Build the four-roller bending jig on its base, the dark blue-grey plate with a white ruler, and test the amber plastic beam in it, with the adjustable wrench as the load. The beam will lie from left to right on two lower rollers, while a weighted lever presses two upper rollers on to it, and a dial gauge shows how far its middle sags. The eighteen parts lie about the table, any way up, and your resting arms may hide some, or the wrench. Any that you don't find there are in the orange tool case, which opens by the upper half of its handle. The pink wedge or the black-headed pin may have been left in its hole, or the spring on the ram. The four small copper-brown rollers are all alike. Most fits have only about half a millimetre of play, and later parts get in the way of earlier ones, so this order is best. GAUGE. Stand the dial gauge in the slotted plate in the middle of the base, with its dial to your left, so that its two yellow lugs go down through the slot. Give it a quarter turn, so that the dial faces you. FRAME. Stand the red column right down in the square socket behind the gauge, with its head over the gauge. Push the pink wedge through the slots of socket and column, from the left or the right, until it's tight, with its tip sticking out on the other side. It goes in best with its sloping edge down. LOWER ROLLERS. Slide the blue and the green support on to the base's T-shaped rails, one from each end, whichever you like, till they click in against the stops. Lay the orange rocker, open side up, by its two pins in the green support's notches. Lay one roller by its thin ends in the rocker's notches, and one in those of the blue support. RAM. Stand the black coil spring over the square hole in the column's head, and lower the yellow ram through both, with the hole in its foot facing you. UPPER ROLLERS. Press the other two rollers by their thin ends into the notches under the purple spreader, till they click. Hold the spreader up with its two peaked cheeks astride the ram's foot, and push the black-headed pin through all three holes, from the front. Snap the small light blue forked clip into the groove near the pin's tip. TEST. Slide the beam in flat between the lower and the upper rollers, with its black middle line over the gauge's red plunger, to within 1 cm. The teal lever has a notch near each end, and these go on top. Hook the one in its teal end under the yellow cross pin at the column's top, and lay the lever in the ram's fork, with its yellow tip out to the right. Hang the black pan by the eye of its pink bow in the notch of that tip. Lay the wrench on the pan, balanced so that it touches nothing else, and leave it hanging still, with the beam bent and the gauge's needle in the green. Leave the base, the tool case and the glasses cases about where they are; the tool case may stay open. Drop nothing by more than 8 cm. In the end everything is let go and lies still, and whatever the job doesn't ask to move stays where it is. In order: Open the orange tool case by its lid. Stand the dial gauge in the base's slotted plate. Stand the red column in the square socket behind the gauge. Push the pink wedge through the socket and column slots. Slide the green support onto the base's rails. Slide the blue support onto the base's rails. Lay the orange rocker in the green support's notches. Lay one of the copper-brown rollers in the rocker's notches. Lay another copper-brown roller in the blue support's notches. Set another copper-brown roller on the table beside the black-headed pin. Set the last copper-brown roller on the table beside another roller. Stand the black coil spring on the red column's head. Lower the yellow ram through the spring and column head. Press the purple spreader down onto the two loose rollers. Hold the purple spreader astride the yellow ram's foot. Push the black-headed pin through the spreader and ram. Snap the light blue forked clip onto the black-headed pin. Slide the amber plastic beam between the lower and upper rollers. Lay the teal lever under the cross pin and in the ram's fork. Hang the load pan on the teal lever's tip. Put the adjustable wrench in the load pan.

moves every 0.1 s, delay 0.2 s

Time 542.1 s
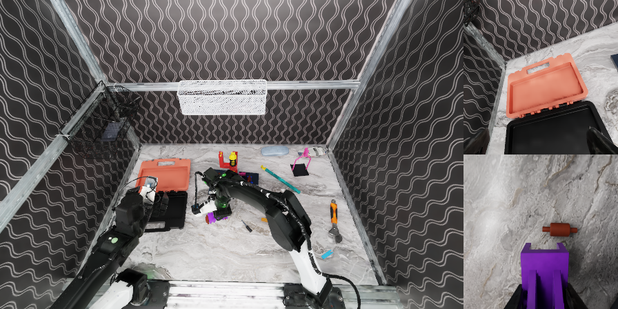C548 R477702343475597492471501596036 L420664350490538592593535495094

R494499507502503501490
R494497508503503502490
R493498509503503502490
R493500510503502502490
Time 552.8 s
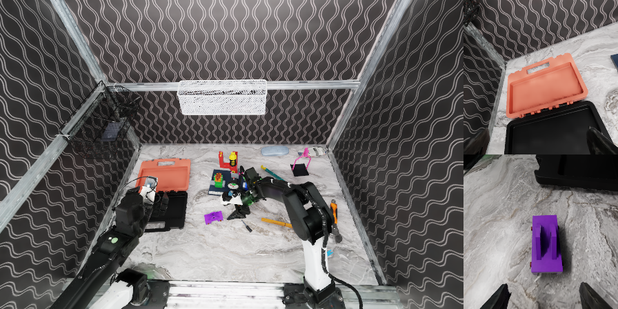C548 R487706348420557479476502597066 L420664350490538592593536495094

R502493500500499508500
R501493499500498506500
R500493499500498506500
R499493499500498505500
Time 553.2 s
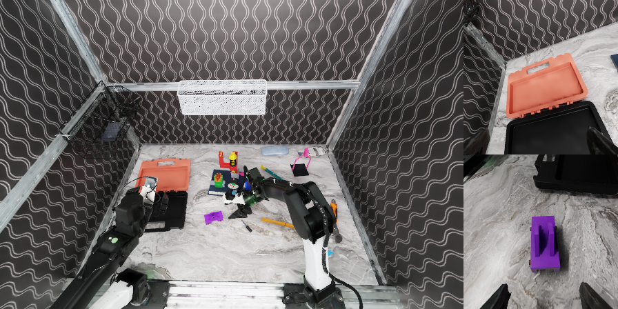C548 R488705349418554479477502597066 L420664350490538592593536495094

R499493500500499505500
R499493500500499504500
R499494500500499504500
R500496500
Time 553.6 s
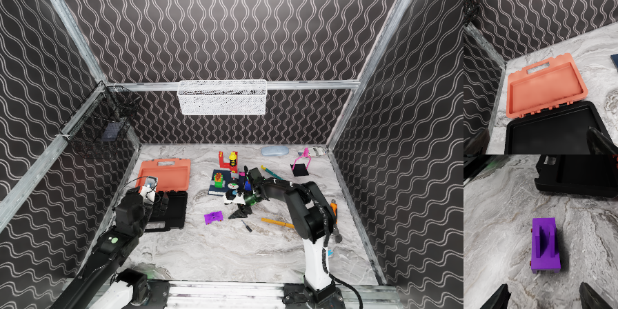C548 R488704349417552479476502597066 L420664350490538592593536495094

R500497500
hold
hold
hold
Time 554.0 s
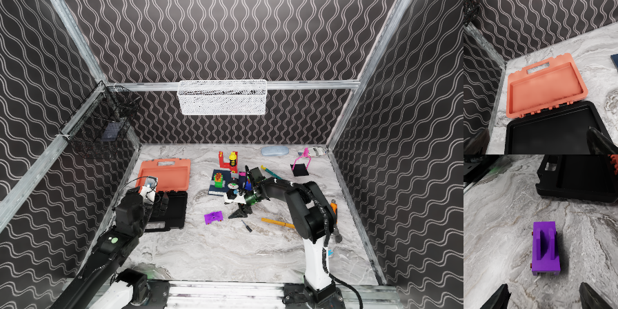C548 R488703348416550478475501597066 L420664350490538592593536495094

hold
R497501500
R494503500
R494503500500499500500
R493506500
R492508499
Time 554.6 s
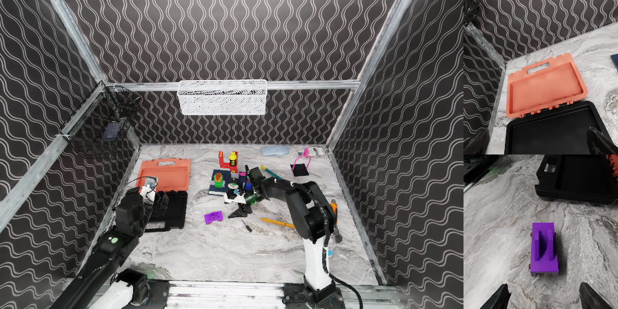C548 R488703349416549479475499597066 L420664350490538592593536495094

R491509499
R490512499
R491513499
R491513499
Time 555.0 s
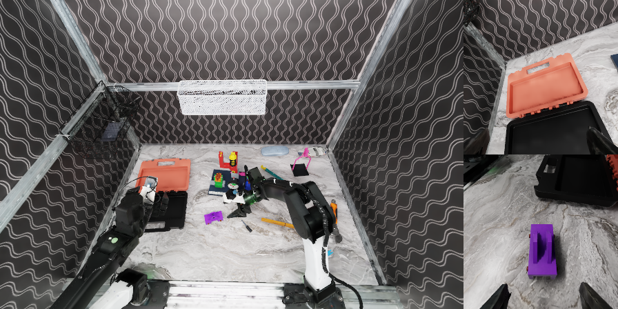C548 R487704349415549479474498597066 L420664350490538592593536495094

R491514498
R491514497498500498500
R492515497498500498500
R493516496497500497500
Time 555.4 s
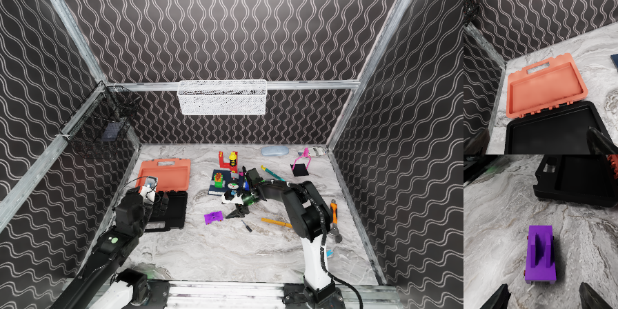C548 R485705349415548478474497597066 L420664350490538592593536495094

R493517496497501497500
R494517496497501497500
R493517496497501497500
R494518496497501497500
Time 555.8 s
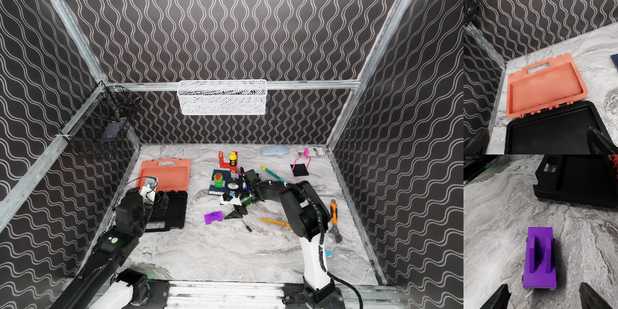C548 R483707349415548478474497596066 L420664350490538592593536495094

R494519496497501497500
R494519495497501496500
R494519495497501496500
R496517495497501496500
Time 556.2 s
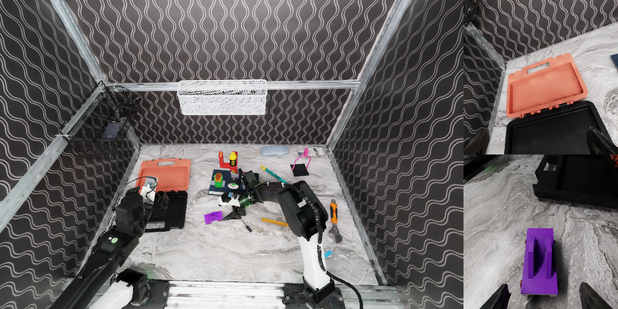C548 R481709348415547478473498596066 L420664350490538592593536495094

R498516496498501496500
R499515497498501496500
R499514498498501496500
R499514497498501496500
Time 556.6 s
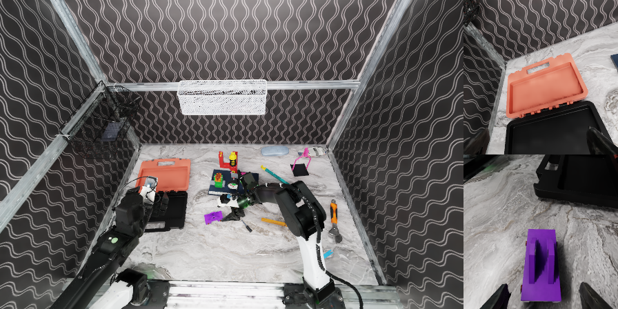C548 R480710348415547477473498596066 L420664350490538592593536495094

R500514497498501496500
R500512498498501496500
R500508499498501497500
R500504500
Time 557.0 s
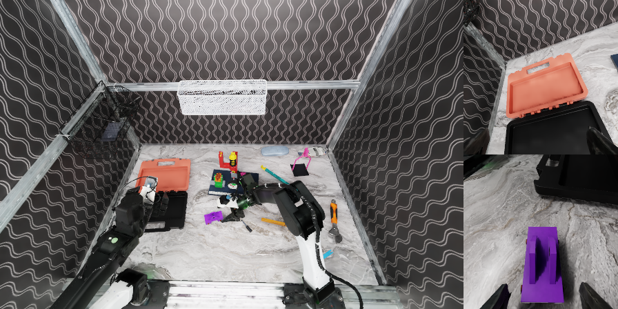C548 R480712347416549477473500596066 L420664350490538592593536495094

hold
hold
hold
hold
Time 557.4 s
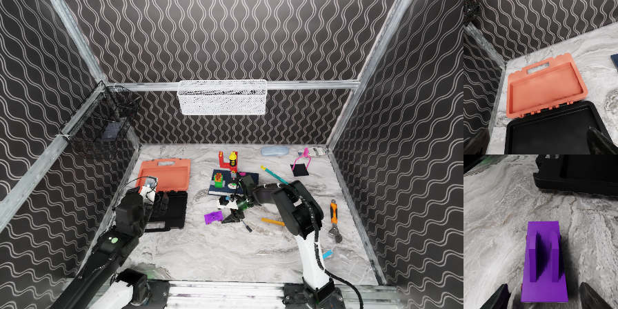C548 R480713347416550477474501597066 L420664350490538592593536495094

R500499500500500500460
R500499500500500500460
R500499500500500500460
R500499500500500500465
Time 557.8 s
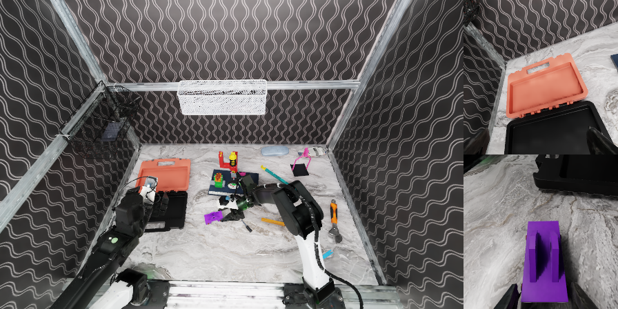C548 R480713347416550477474501597036 L420664350490538592593536495094

R500499500500500500465
R500499500500500500465
hold
hold
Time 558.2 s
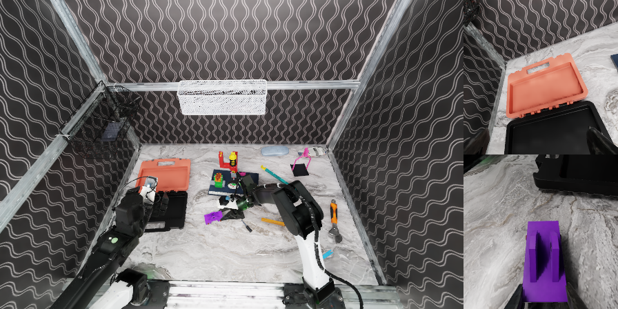C548 R480713347416550477474501597036 L420664350490538592593536495094

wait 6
R500494500
R500490500
R504480501501501500490
R509471503502503500490
R520462504504506500490 L502504497499495498500
R528456506507509502490 L503507495498491496500
R530461505507509503490 L503508494497489495500
R533466506506510502490 L508511492496487494490
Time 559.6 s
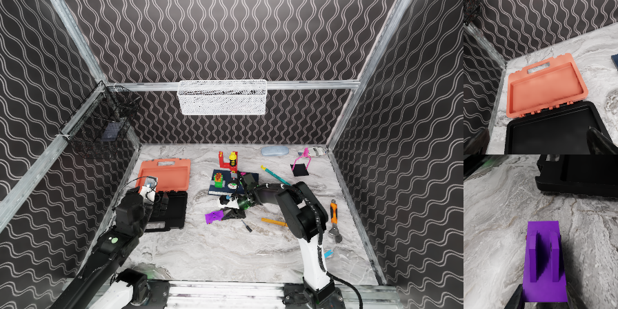C548 R484707346417552480478501597036 L422664350490538592594534496094

R535470504506510502490 L515513491495485493490
R539470502506511502490 L522511490496484492495
R529475502506509502490 L512504493498485493500
R527474502506508502490 L511503492499484493492
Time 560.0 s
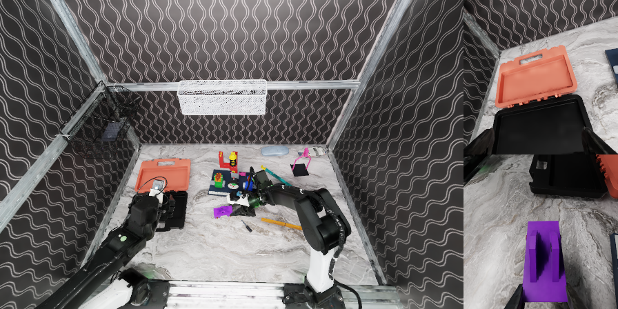C548 R495699347415553492489497599036 L430670347487546588595530499084

R530475501506509502490 L516505491498484492491
R536473499506510502490 L529508490496485492495
R530476501506508502490 L520506491497487493500
R529474501507508502490 L517508490497486494492
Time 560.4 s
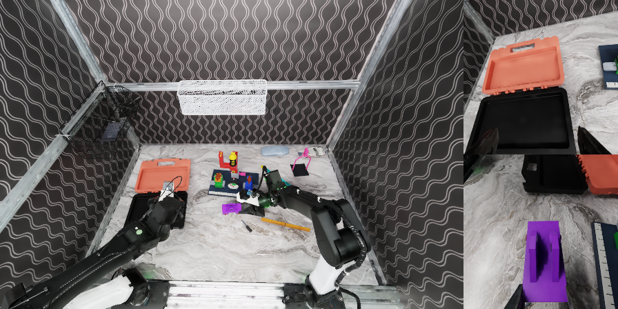C548 R506692347415552505501492600036 L441675345482553583597523506076

R530476499506508501490 L518507489497486494492
R536475496506509501490 L528510489495486494495
R529477499507507501490 L519508490496489496500
R528477498507506501490 L517508489496488496491
